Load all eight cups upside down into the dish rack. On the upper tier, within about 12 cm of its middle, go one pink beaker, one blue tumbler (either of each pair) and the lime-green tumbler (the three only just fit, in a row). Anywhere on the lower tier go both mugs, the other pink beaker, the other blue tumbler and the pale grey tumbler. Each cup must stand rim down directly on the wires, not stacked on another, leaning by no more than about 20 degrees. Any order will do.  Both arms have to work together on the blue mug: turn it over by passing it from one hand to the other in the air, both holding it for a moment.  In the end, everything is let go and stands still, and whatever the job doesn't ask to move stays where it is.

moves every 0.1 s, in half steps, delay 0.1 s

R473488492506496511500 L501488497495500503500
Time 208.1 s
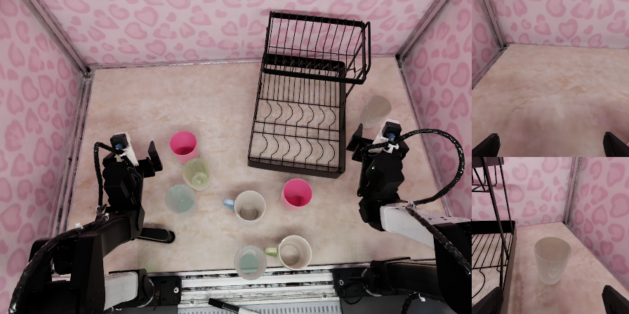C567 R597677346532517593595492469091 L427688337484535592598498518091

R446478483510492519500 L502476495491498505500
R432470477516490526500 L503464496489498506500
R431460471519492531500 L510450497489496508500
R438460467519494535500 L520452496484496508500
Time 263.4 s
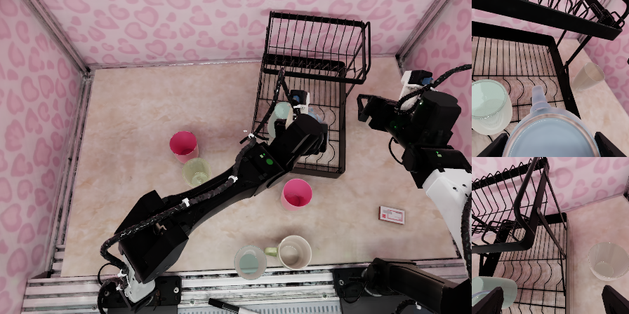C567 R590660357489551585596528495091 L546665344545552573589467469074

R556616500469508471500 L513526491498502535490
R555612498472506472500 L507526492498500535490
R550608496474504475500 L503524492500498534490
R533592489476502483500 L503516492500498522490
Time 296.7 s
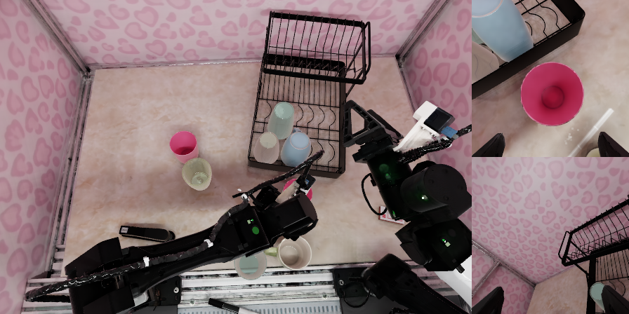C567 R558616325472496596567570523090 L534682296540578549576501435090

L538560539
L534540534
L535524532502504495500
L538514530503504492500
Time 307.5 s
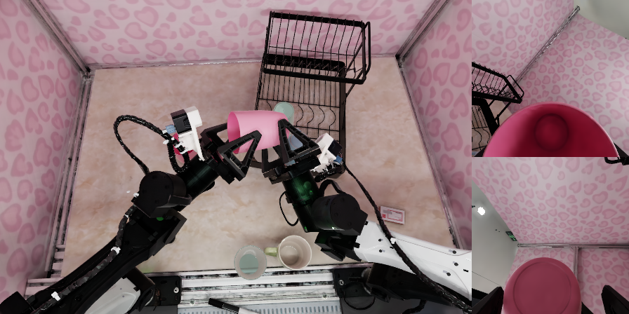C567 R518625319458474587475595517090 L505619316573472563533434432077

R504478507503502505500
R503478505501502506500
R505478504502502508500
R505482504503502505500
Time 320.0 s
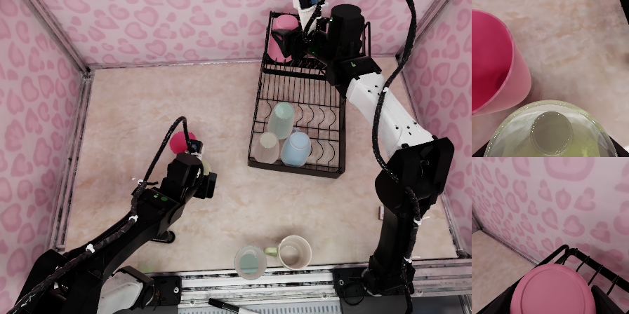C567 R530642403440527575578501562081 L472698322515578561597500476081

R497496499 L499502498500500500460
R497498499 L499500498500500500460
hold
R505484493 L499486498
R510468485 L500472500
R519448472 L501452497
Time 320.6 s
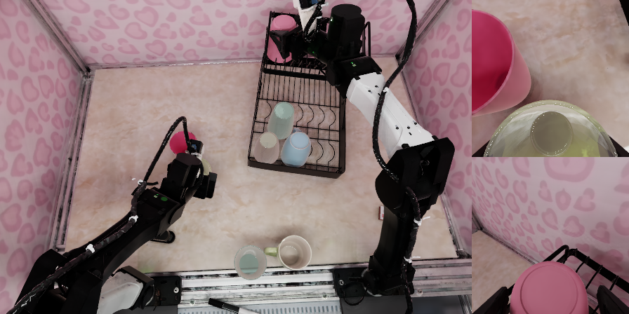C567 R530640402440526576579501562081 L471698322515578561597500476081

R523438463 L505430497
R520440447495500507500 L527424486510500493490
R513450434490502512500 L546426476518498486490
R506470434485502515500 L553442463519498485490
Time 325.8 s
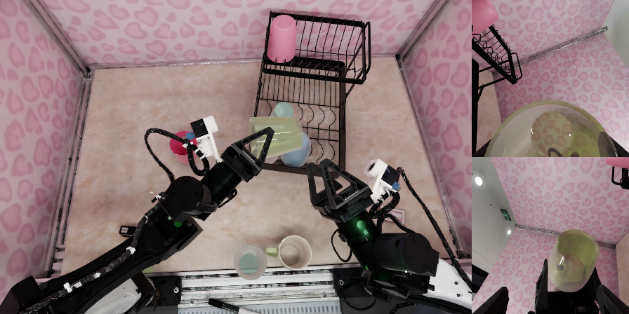C567 R537624300448473581496596529081 L513624317567480571510407465081

R494512501 L500484496
R496506500
hold
hold
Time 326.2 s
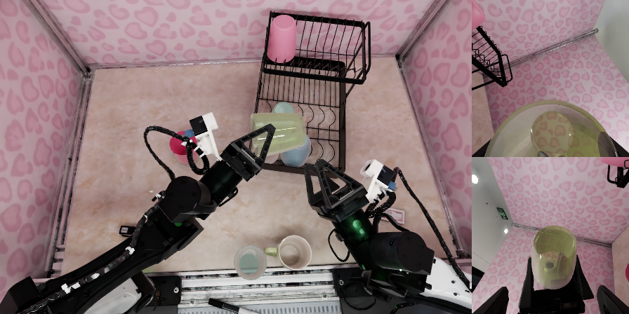C567 R536625300447475581497596527081 L514621316567477570507408462081

hold
R492498520500496500509
R488494542499492503509
R479488554499492503505
R471470547502488508500
R467450531507486512500
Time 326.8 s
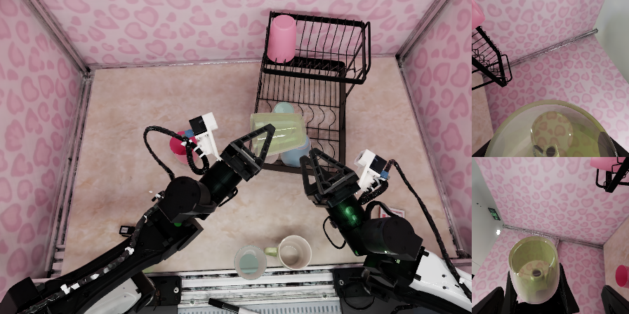C567 R533630309446482582502597523090 L514620316567476570507408462081

R473440526509490513500 L500504500
R488444515509494513500
R490444515509496513500 L508506494
R492448515508498511500 L513508491499508503490
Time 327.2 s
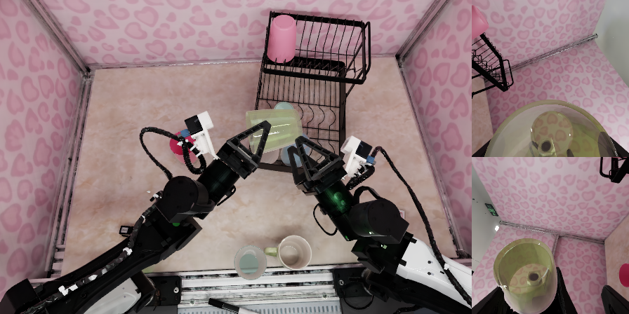C567 R529629313442481580500597523090 L511620317564476573508408463081

R492452515507500510500 L514508493499508503490
R494454514509500509500 L517510489499510503490
R493458513508498507500 L517510489500510504490
R492466515507498505500 L513506491501506502490
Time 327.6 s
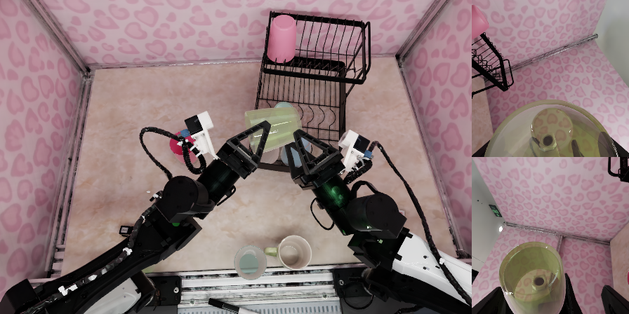C567 R527625315443478579497597524090 L513620316566477571508407463081

R490472516 L505502497
R490478516 L496500505
R492480515 L491498509501494497490
R497482511 L488496511501492497490
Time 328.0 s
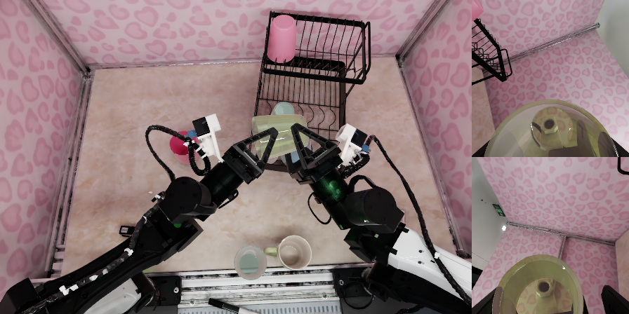C567 R525624317442477578496597525090 L515622314570478568507407463081

R499482507 L488494511503492496490
R501482506 L488496511503492496490
R501482506 L488496511501492497490
R501484506 L489496508501494497490
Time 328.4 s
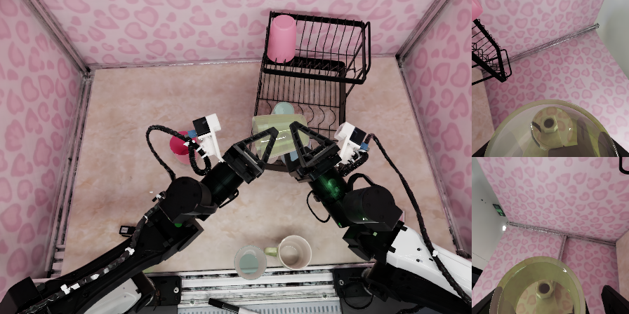C567 R525624317442477578496597525090 L515621315569477568507408462081

R503486505 L489498506
R502488504 L493498504
R504490503 L495502503
R504492503 L497504504
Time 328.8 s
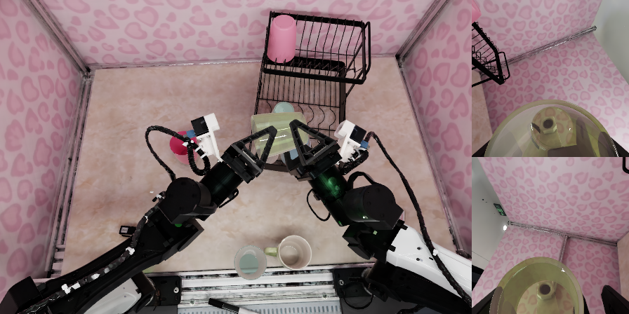C567 R525623317442476578495596526090 L514620315568475569506408461081

R503494501 L499506503
R503496501 L500508500
R502496499 L502508499
L502508499
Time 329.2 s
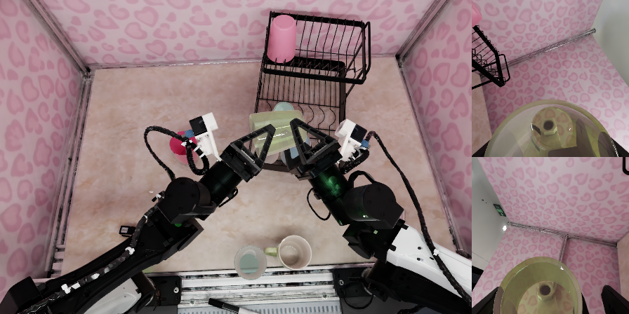C567 R525622318443476578495596526090 L514620315567475570506408462081

R500496500 L502504499
hold
hold
hold
hold
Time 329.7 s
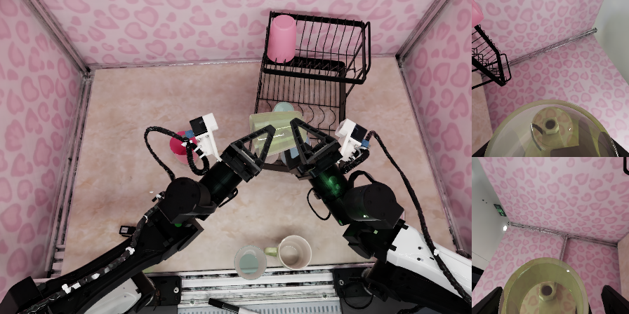C567 R525622318443476578495596526090 L514621315568476570507408462081

R500498500500502500460
R500498500500502500460
R500498500500500500460
R500502500500500500460 L499496498
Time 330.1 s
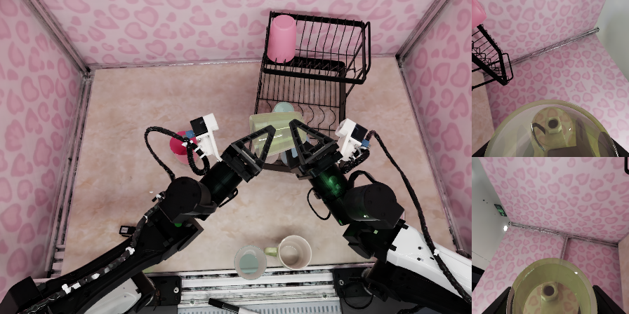C567 R525622318443476578495596526070 L514622316568477570507407463081

R500500500500500500460 L499496498
R499500498500500500460 L499494498
L499496498
L499496498
L501496497
L499496498
L499496498
L499496498
L501496497
L499496498
L499496498
L499496498
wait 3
L502496499500500500514
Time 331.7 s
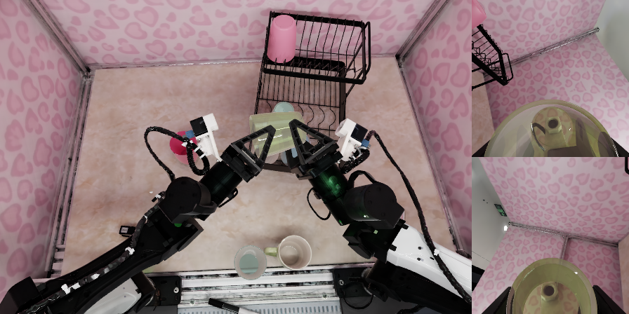C567 R525622318443476578495596526070 L514621316568477570507407463081

L500496500500500500510
L500498500500500500509
L502502504
L502504504
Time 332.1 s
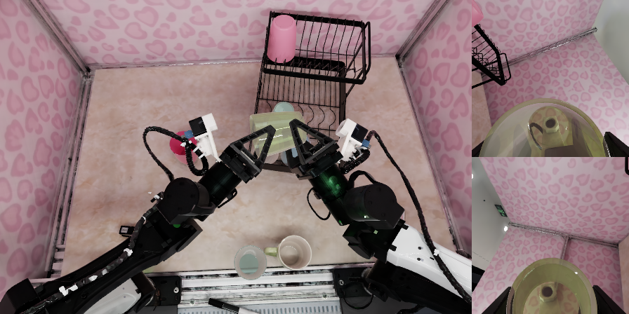C567 R525621318443475578495596527070 L514620315568476569506408462090

L502506504
L489508492
L477512478
L459520461
L448526448
R507500514501504488490 L440544464501494511500
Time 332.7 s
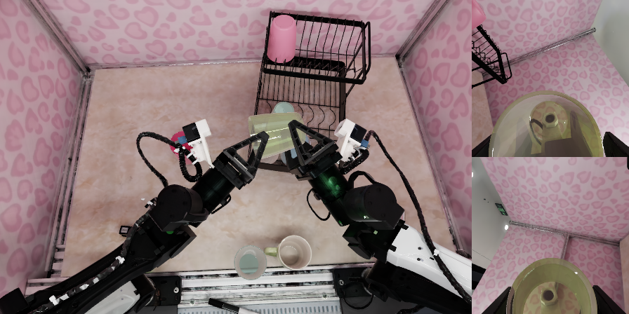C567 R524621317442475577494596527070 L508621310568476569506408462090

R512498527503508476490 L437560483501490520500
R512498527503508476490 L456556498500492522500
R511486526507502469490 L466580520498490535500
R511482526507498462490 L475598534495490543500
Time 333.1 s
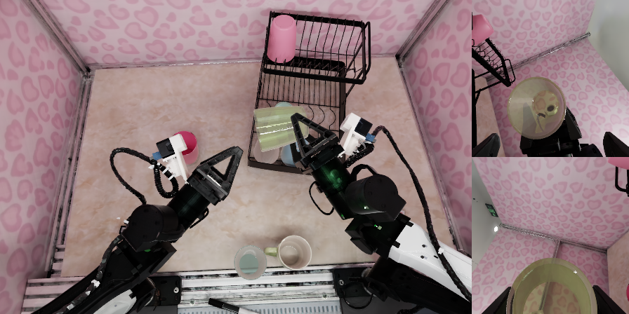C567 R527622322445481581506596526070 L499622306565474571509410458090

R508482519507496469490 L483594532494490539500
R507484517507494467490 L480598531491492543500
R506490520506492461490 L476598531493490547500
R511486535506492452490 L468608535492488554500
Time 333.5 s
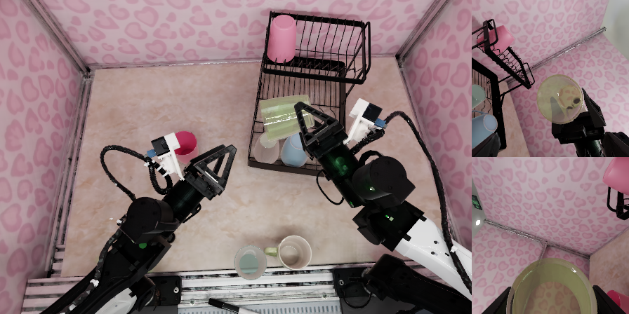C567 R531621327445490583523593527070 L494630311564483575524412459090

R514482544509494448490 L466616534492486558500
R506492551508490446490 L469616527490488562500
R503502553507488444490 L469616527491488564500
R505506556507488444490 L465616528489488565500
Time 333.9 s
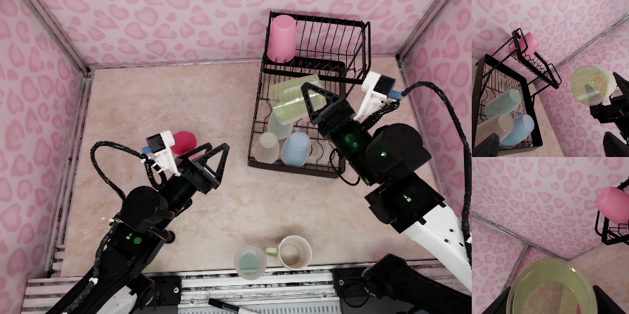C567 R536618338446503584549582529070 L488642317560499580549422463090

R508500554507486444490 L462616527487488566500
R514496553508486446490 L455618526485488566500
R519494553509484448490 L451614523485488566500
R523498553509484448490 L444608523485488566500
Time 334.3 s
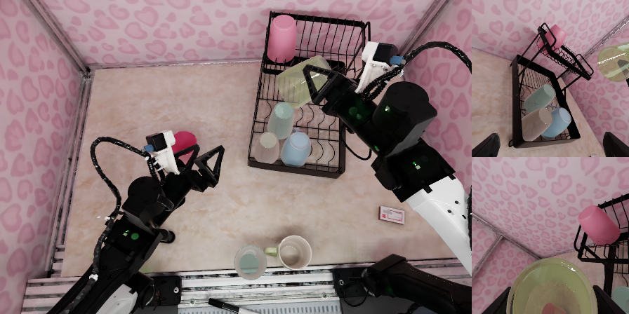C567 R541617350448516584570565531070 L481653321552516584571437468090

R526502554507484449490 L441604522485488566500
R530504552507482449490 L437600522485488566500
R531504551507482449490 L436592520484490565500
R536508551508482451490 L432584517484492565500
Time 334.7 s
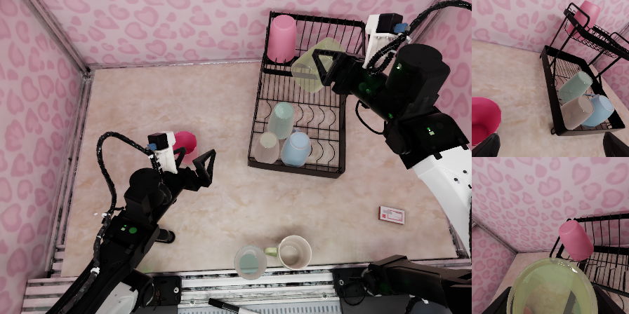C567 R549618360452528583583544534070 L473665324541533585587458474090

R537512553508480451490 L431578516484494565500
R539518548507480453490 L437572513482496559500
R535520540505482459490 L446566508479500554500
R525518530505482466490 L453558505479500547500
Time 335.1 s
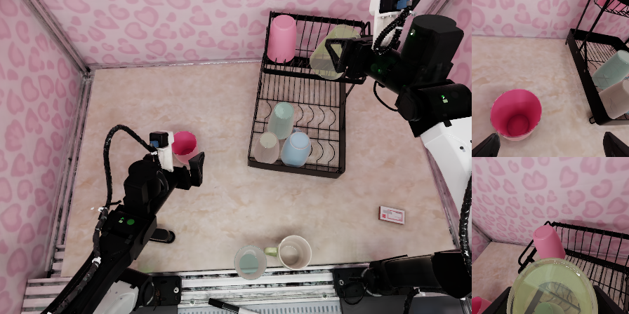C567 R556619369456536582590524538070 L466672326530546584595477478090

R508508516505484479490 L466544500484500533500
R504504512505484484490 L474542498484502529500
R506504511505486488490 L476542497482502525500
R507502514506488490490 L477540499483502523500
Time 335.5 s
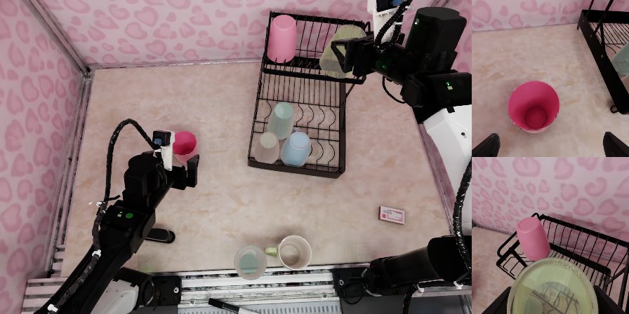C567 R560623372458542580590510542070 L462676326525554581597489477090

R507502514505490493490 L478536498483500520500
R503500514503490494490 L480534497482500518500
R500496513504490495490 L481532499483500516500
R500496513504490495490 L481532499483500516500
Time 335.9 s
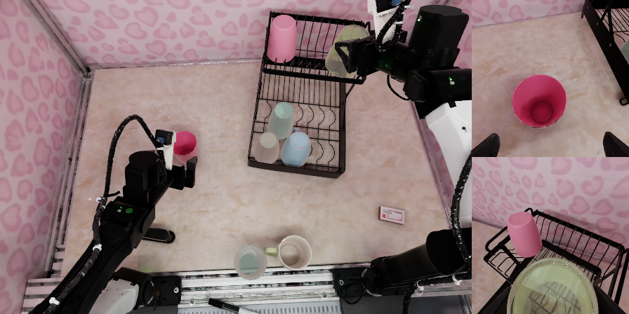C567 R564625375460545580590503544070 L460679327522559578597495476090

R501498511503490496490 L482534496483500516500
R498496510504492498490 L486530494485500515500
R495494507504492503490 L486526496488500511500
R490492503503494505490 L486522496489498510500
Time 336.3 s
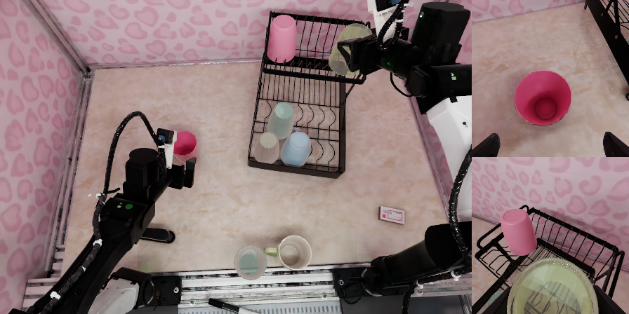C567 R565626376461546579589499545070 L459681327521562576597497475090

R490492503503494505490 L487520498491498509500
R490492503503494505490 L489520497490498507500
R490492503504494507490 L490520498490498507500
R493492504503494505490 L492518497492498506500
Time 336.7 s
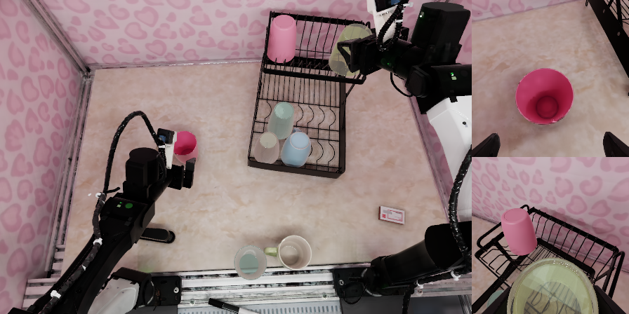C567 R565626376460546579589499546070 L459681327520563575597498475090

R494492505503496505490 L494512497496498505500
R496494505 L496504497
R497492504
R498490501
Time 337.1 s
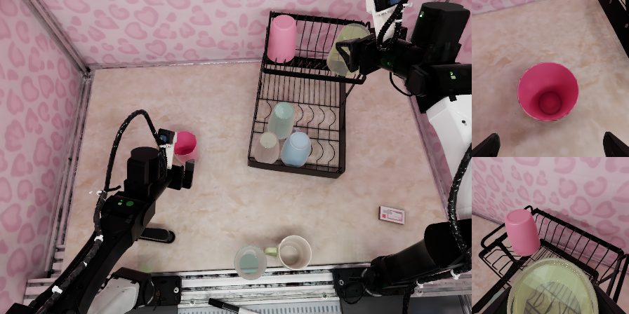C567 R564626376457545578588500548070 L458683326518566573597500476090

R500492500
R502494499
R502496499
hold
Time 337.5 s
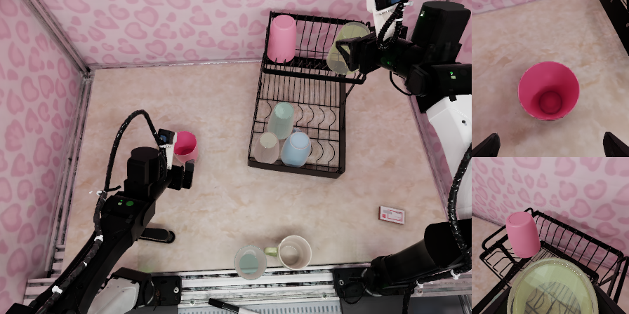C567 R564625376457544579588500548070 L458683326518566573597500476090

hold
hold
R492498515 L502502504
R483498532 L501504506
R473500552 L501508511
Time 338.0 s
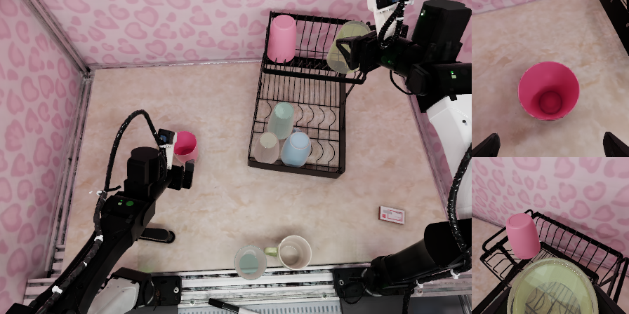C567 R564623377457543579588500548070 L458683326517566573597500476090

R467514562 L501510515
R458522570492502497490 L503514523
R454526572489502497490 L504516529
R467526549489502497490 L502510526
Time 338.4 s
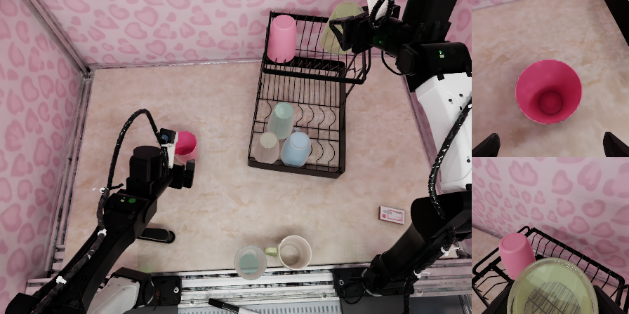C567 R558620390456540581588500548070 L458687328517568572597500477090

R473546543489504497490 L506514537
R474564541486504496490 L507518548506500499500
R475576538489504497490 L509524556506500499500
R477588530489502497490 L510522553508500498500
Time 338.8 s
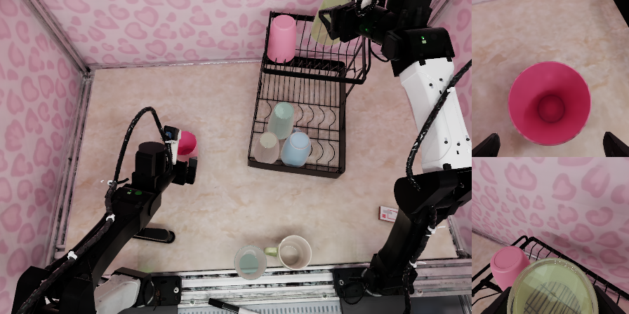C567 R555623397456540580588500548070 L459691332517569571597500477090

R486572512491502496490 L508504541510500497500
R491560509 L507498535510502497500
R492548506 L506496533510502497500
R492538502 L505498527508500498500
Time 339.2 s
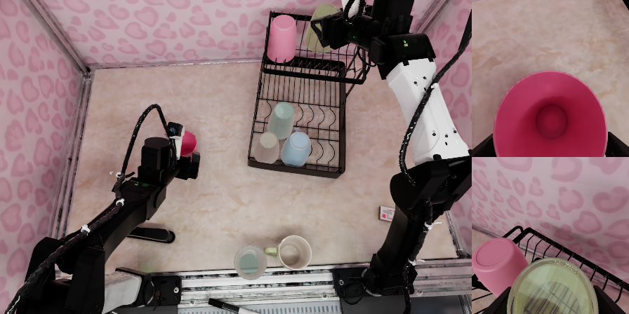C567 R554635400457545578588502548070 L460695337517568572597500477090

R494528497 L505504522
R493510495 L506502520
R495506494506502499490 L505502518
R494500489 L505502518
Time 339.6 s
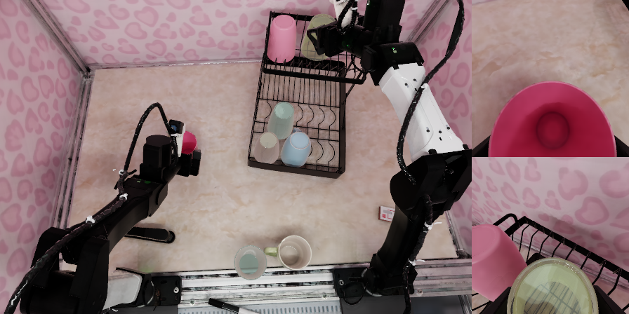C567 R553643401457547577588502548070 L460696339517567572597501477090

R496494488506502499490 L504502516
R497496490 L504502516
R495502491 L505504513
R495508491 L505504513
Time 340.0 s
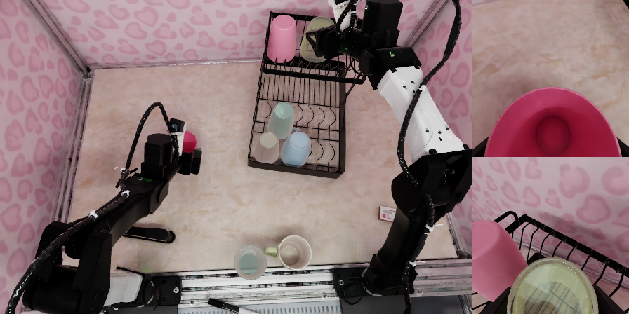C567 R553643401456545578588502548070 L460696341517567573597501477090

R495508491 L504502512
R496506493 L503500510
R496504493 L503498510
R498504492 L502500508
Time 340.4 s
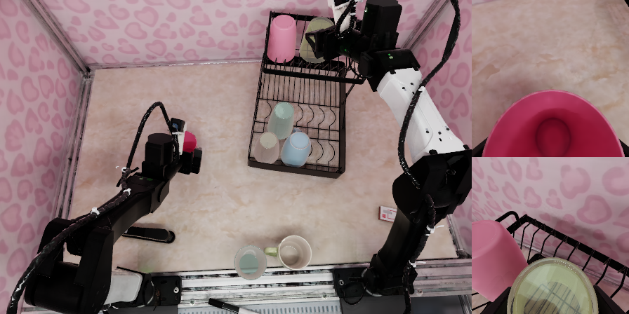C567 R553643400456544578588502548070 L460697341517567573597501477090

R498506492 L504500507
R498504492 L503500505
R499504494
R500500496
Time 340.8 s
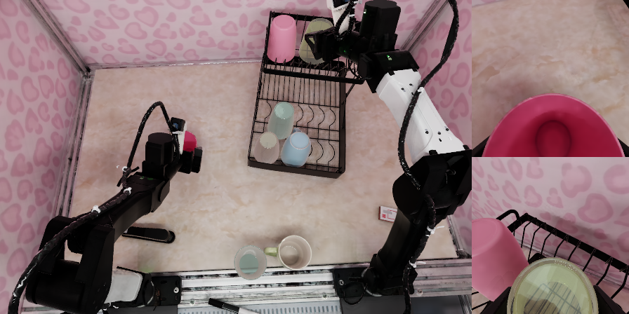C567 R552644400456544578588502548070 L460697342517566573597501477090

R500498496
R500496496
R501496497
R501494497
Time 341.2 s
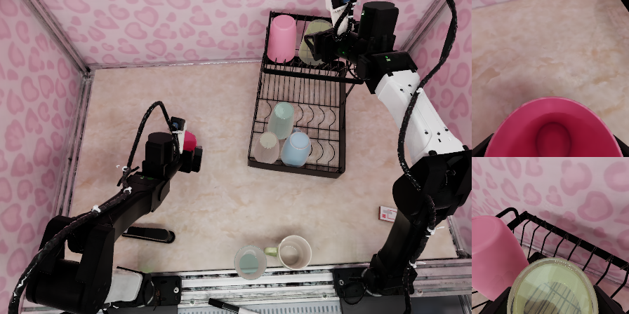C567 R552645400457545579588501547070 L460697342517565574597501477090

R501494497
R501494497
R501496497
R499496498
hold
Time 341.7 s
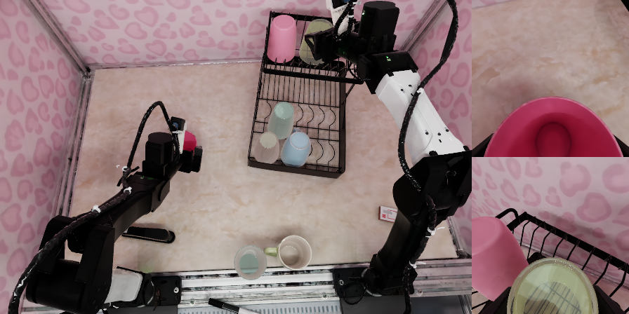C567 R553644400458544579588501547070 L460697342517565574597501477090

hold
hold
R500502500500500500515 L499502498498500501460
R502502499500500500515 L499502498498500501460
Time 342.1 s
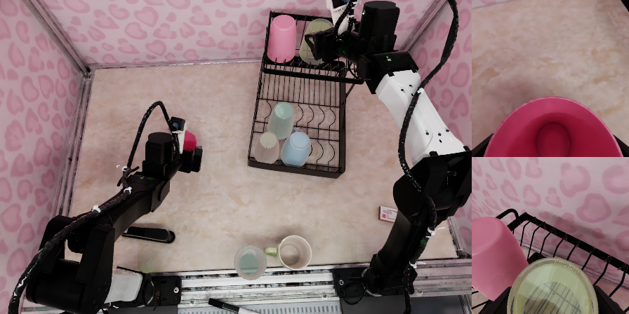C567 R553644400458544579588501547070 L461697342517565574597501477077

R502502499500500500513 L499502498498500501460
L499502498498500501460
R501508502 L499502498500500500460
R501510502
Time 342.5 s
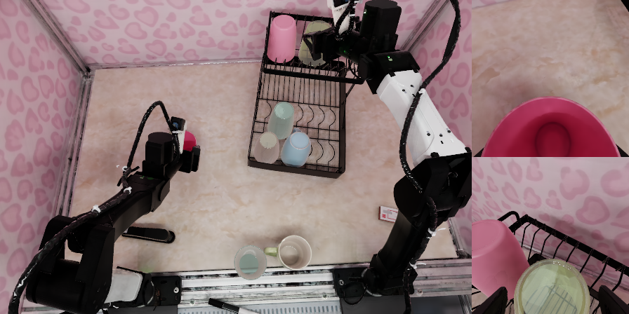C567 R553643399458544579588500547083 L461697342517566573597501477078

R504494495 L500486500
R507478487 L502472499
R510456477 L502450499
R511432465499500503500 L503428501
R486412447498502514500 L521398505510500485490
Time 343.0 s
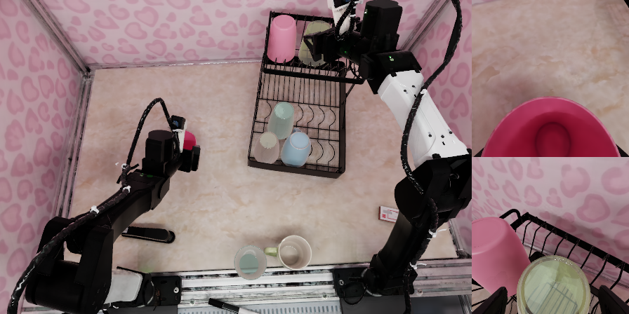C567 R553641397458545579588501547083 L461694342517568572597500477078

R459404431498504526500 L538384507516498474490
R442420429496506536500 L551390503514500463490
R425448431492508540500 L560400498513500459490
R436480452488508538500 L553418497512500462490
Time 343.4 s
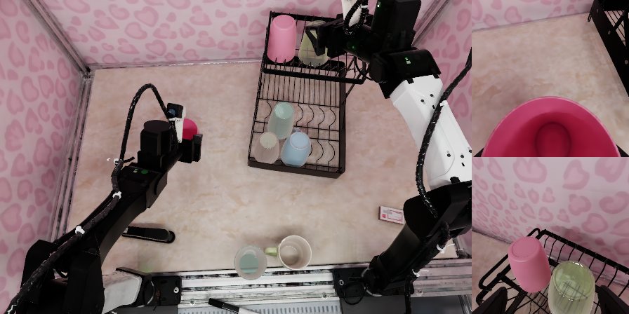C567 R546625386453537580588510547083 L466679344525560576597490477078

R443496469491512539500 L553416497513500459490
R447500476495514541500 L554408499515498456490
R456496480497512538500 L548406502517498459490
R450482479504512541500 L550392505522498457490
